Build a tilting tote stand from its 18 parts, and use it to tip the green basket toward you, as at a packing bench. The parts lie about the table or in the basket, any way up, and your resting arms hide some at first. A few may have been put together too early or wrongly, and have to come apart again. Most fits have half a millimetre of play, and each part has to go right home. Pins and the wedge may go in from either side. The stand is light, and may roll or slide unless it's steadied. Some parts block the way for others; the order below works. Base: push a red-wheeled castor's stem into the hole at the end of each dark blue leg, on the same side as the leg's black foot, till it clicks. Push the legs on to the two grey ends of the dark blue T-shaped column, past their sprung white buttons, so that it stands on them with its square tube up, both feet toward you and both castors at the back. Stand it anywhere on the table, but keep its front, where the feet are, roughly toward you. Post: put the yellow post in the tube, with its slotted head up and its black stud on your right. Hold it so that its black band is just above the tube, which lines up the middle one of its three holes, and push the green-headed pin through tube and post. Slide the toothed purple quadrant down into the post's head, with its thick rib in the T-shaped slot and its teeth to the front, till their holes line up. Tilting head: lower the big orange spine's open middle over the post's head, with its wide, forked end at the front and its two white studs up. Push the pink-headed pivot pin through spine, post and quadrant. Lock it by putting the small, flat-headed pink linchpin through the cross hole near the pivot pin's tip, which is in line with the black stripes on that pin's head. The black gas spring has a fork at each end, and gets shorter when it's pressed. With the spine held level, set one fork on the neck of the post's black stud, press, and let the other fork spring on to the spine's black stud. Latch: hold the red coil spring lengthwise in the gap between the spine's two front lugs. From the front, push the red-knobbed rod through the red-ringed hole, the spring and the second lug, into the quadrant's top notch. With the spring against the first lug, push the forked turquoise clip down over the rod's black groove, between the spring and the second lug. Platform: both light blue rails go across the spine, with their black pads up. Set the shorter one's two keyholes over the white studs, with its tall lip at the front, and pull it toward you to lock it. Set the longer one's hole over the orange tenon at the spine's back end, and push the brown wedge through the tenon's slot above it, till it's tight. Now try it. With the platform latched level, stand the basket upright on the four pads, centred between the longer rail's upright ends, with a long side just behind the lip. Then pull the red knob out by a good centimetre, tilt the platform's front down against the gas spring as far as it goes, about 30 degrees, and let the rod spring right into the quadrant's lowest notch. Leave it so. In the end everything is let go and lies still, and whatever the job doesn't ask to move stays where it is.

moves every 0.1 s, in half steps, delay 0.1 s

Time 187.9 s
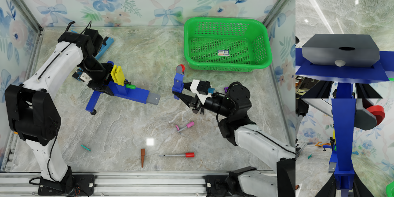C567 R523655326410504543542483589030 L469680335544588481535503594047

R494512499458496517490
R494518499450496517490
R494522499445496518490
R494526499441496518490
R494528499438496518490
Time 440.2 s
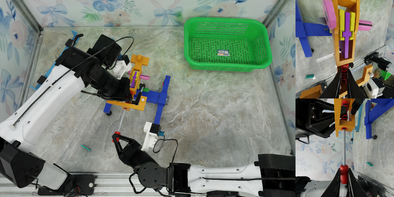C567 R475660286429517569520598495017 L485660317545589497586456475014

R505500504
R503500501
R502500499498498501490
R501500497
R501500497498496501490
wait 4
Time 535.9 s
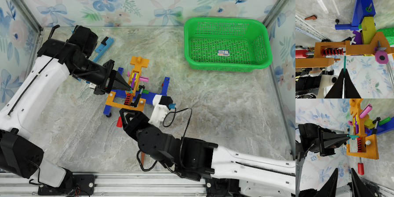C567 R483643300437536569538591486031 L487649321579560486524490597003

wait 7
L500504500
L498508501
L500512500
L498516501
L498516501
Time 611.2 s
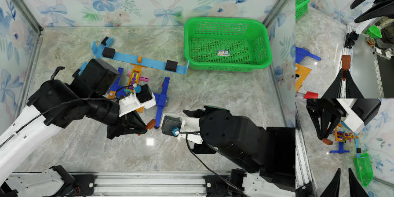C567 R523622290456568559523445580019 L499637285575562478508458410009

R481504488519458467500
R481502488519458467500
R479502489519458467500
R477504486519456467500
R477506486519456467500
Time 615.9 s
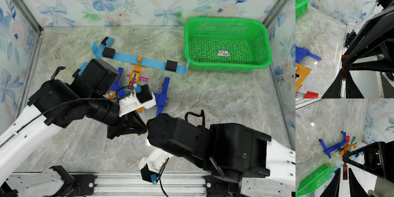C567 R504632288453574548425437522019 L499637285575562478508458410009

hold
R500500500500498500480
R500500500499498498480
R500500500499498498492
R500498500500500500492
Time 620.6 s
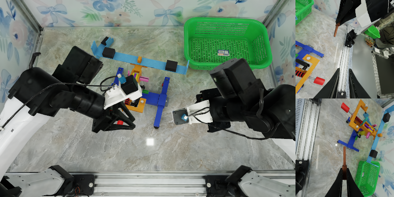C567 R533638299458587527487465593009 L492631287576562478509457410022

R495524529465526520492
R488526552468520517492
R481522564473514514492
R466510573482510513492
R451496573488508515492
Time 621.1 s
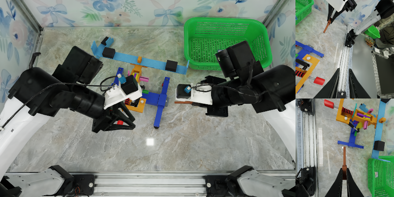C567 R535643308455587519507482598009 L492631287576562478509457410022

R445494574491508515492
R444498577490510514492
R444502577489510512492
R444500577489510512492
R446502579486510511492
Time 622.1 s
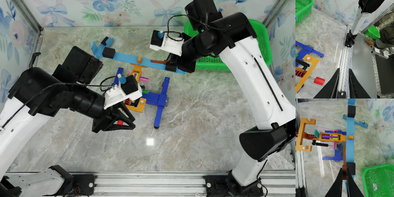C567 R516641342448583520522491597009 L492631287576562478509457410022

R465518534480506506492
R481540507480504503492
R492552486483500499492
R493546485487498501492
R491524494
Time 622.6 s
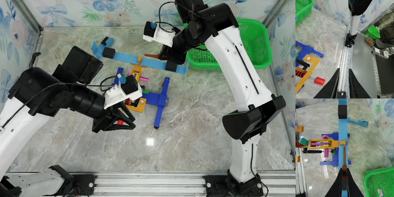C567 R513650349450585513527502596009 L492631287576562478509457410022

R487504499504498507492
R488500496504498507492
R489502497504498507492
R490506495501498506492
R490508495501498506492
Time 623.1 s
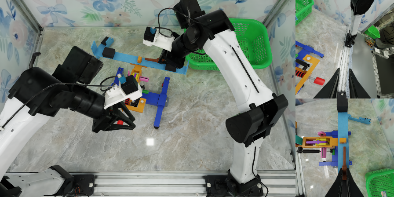C567 R512652349449585514527501596009 L492631287576562478509457410022

R488506496501498506492
R488506496501496506492
R490500495501496506492
R490500492
R492500491
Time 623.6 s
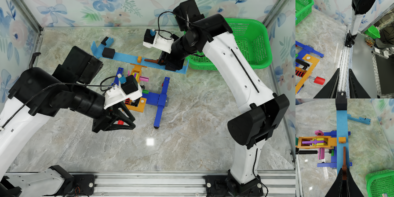C567 R512654350448584515528500596009 L492631287576562478509457410022

R492498491
R494498490
R494498490
R494500490
R495498492
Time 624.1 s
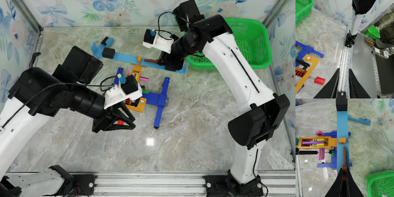C567 R511654349447584515527500596009 L492631287576562478509457410022

R496498493
R498498497
hold
hold
hold
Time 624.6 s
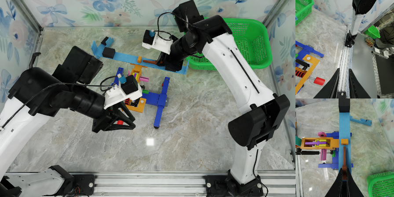C567 R511654348446583514526501597009 L492631287576562478509457410022

R500500500
R498500501
R497498502502502499492
R494498501
R494498501
R498498504
R500498507
R501500506
R501498506
R501500506
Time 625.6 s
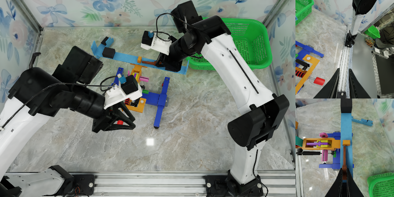C567 R510654348446583513525501597009 L492631287576562478509457410022

R501500506
R501500506
R500500504
hold
hold
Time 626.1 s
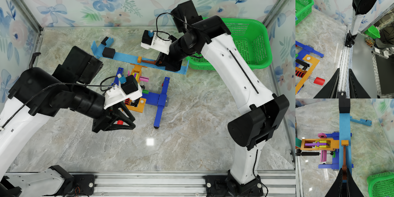C567 R510654348447583514527501596009 L492631287576562478509457410022

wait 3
R498498501
R494498501
R492498503
R492498503
R490502504
R490506506
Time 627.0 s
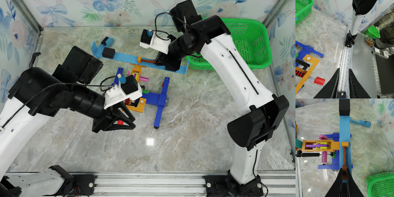C567 R509653349446583516527499596009 L492631287576562478509457410022

R492508505
R493512504
R495520503494500499492
R495522503494500499492
R495522503494500499492
R496520505494500499492
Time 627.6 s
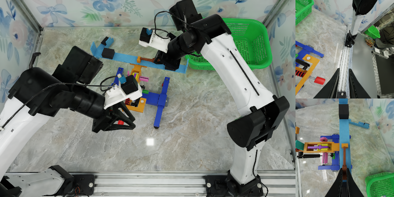C567 R508651349446582517527498596009 L492631287576562478509457410022

R498520504
R497516502
R498514501
R498514501
R498514501
R497512499
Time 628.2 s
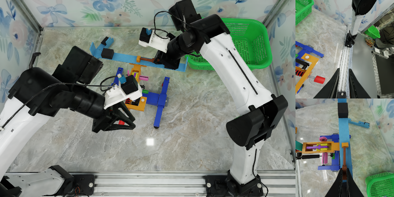C567 R508653349446583516527499596009 L492631287576562478509457410022

R499504498
R503490493
R503492493
R503492493
R503492493
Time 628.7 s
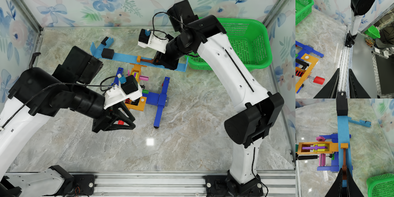C567 R507655350446583515527500596009 L492631287576562478509457410022

R503492493
R503492493
R503492493
R503492493
R501492494
R502494496
R502494499
R502494499
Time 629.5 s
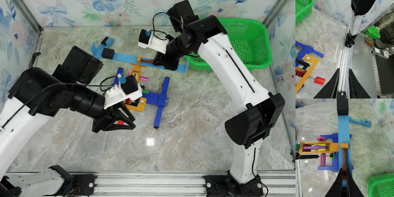C567 R508655349447583515527500596009 L492631287576562478509457410022

R502496499
R500496500
hold
hold
hold
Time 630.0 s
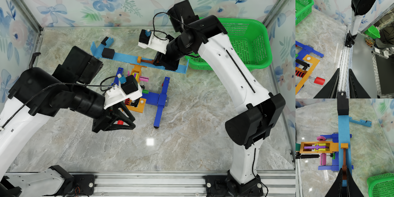C567 R508654349447583515527501596009 L492631287576562478509457410022

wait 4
R497498502502500499492
R494498501502498496492
R490498504
R487498506
R485506510
R481508512
R481510512
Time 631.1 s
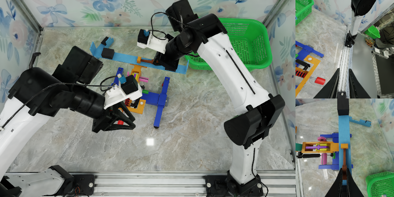C567 R507653348449584515527499596009 L492631287576562478509457410022

R483510511
R483510511
R483510511
R483510511
R486508511
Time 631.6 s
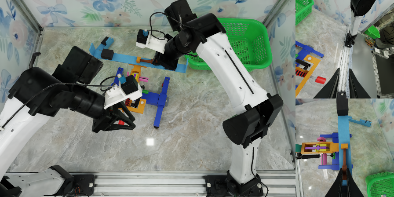C567 R507653349449585515527498596009 L492631287576562478509457410022

R488506507
R494506506
R497504502
hold
hold
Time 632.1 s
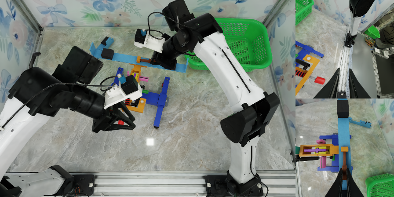C567 R505654350448584515526498597009 L492631287576562478509457410022

R500502500499500503514
R501502502498500501514
R501502502500502500512
R507504500
R507506500
R509506499
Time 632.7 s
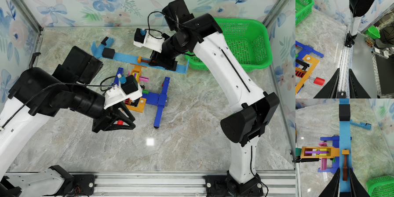C567 R504654350446583515526500597022 L492631287576562478509457410022

R507500500
R507496500
R506494501
R506494501
R504494500
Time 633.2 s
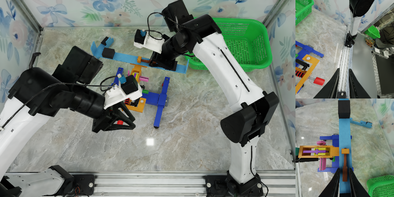C567 R505655350447584515526500596022 L492631287576562478509457410022

R503494498
R503494498
R501494497
R501494497
R501494497
R501494497
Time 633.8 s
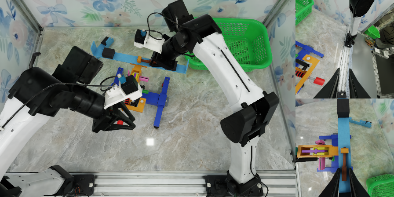C567 R505655350448584515527499596022 L492631287576562478509457410022

R501496497
hold
hold
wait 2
L504476518507500496500
L508452535515500490500
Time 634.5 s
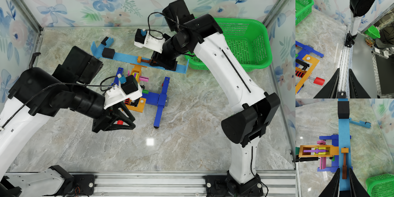C567 R505654350448584516527499596022 L492631288576561479509458410022

L511434552522502486500
L509458541514502492500
L509464544513502494508
L509462544513502494508
L512444556520502490500
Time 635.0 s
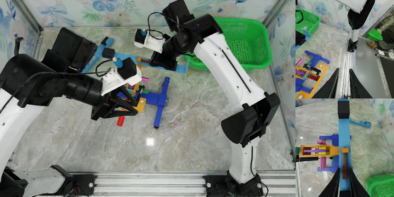C567 R505654350448584516527499596022 L494619295581558486506470405028

L508462542515502493500
R510474494 L502462556520502490500
R519446488 L497458575526502489500
R517442485498508497507 L483466593524492492500
R509458485496516493507 L474486594517486501500
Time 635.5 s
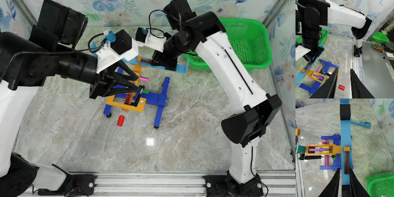C567 R506648348447583517527498596024 L495606307586552497506486401030

R508500483487520487500 L468508577506482506500
R506518487485526483508 L462526571501480509500
R503516493489530483508 L454544574499476513500
R502514499492534484500 L447554581498472515500
R503514505494526487500 L460548565499480513500
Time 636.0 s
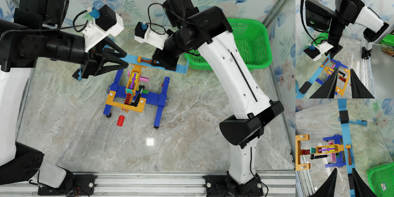C567 R507642344455587521540499592036 L486606322584553512520490403030

R503512508495528489508 L459546566502480511500
R504512510497532488508 L455546568502478511500
R501514506497534488500 L443552578503472512500
R500516507498526489500 L457534560505480511500
R500512507499528491508 L456532558506478510500
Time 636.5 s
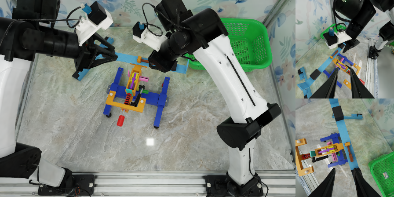C567 R507642342463589525552498585044 L479614331579557521533489406030

R501508506501532490508 L452534563506478510500
R499504503504536491500 L439546576503472512500
R499502503505528492500 L451534561504476510500
R503498505506530494508 L454536562502476511500
R508492505507532493508 L450544567499474510500
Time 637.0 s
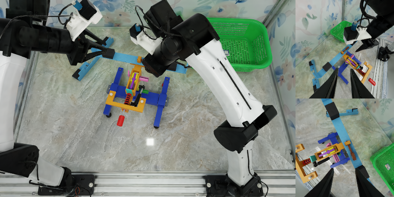C567 R505643340471591529565496576053 L470619340573560532544493411030

R508486502510536494500 L437550577497470511500
R507486500510528496500 L449546565496476509500
R508480502511530498508 L451550568496476509500
R511476503513532499508 L447556573496474509500
R510474501515536498500 L436562582495468510500
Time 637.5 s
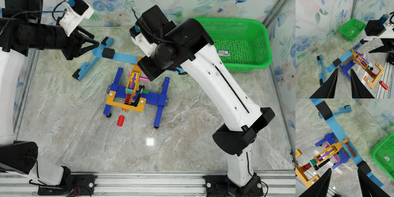C567 R505642338479591535576492565064 L462623349566563541556496417030

R508476502513528499500 L446554569495474508500
R511474503514530500507 L447552571495472508500
R512472504517532501507 L444552573496472509500
R511468503520536502500 L433558582495468510500
R509474504517528501500 L445554567494474509500
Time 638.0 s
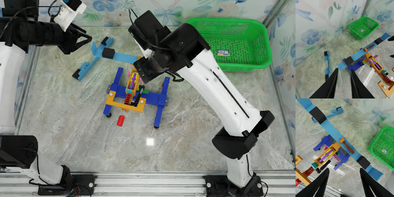C567 R505640337486590542585489551073 L453629359557565549567497426030

R510478505517530501508 L447558566495472508500
R513480509517532501508 L447560566496470509500
R511478507520534502505 L438570574497464511500
R510480508518526503500 L448562563496470509500
R510478508519528504500 L453574560497476507500
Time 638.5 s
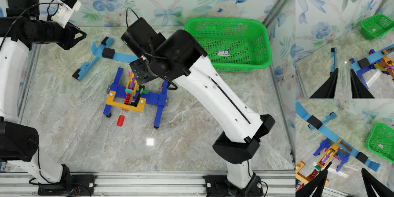C567 R505638335492587550592487537081 L446638369547569556577498437030

R509474511523530507500 L457580560499482506500
R503472512524534508500 L457594563499484506500
R503476512521526508500 L462578552499486506500
R503476517524528508500 L470582547500490504500
R506478517525530510500 L477582543502492503500
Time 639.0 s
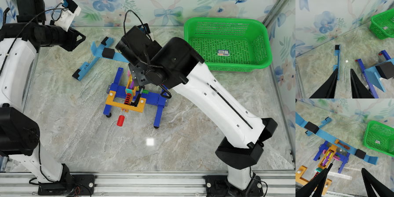C567 R505636333498582556597487522081 L441651376541570558582499443030

R502474515528532511500 L480598543502492503500
R501476516524526508500 L479582539499492503500
R500478519525526510500 L482584539500494504500
R499482522527528509500 L485584540502494503500
R497484521529532508500 L488600538502494503500
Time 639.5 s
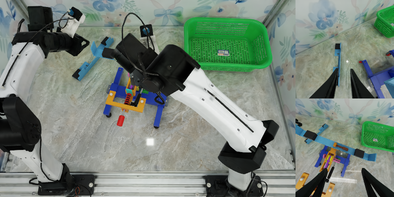C567 R505635333502578563599490509081 L441663380541570558582499443030

R496480519526526507500 L489588531499494503500
R490500530526528507500 L489588531500494504500
R483522544525530506500 L488586533502494503500
R477538550525530503500 L489596535502494503500
R476534545523526502500 L487588529499494503500
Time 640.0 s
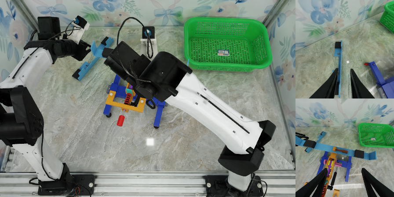C567 R504636335508571570600495494081 L440676384541570558582499443030

R480542543521522499500 L489582524499494503500
R484540538521520499500 L488566522502494503500
R487538536519518500500 L489562521502494503500
R486534535519516500500 L488564519499494503500
R487528532516516499500 L488562515498494504500
